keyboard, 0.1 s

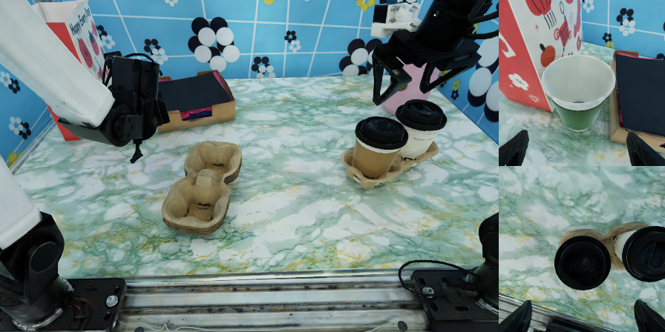R 242 221 432, -9 97 24, 93 -1 38, 93. L -266 327 562, -44 35 83, 88 0 47, 90. Camera 427, -1 66 75, 100 1 0

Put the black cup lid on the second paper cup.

esc
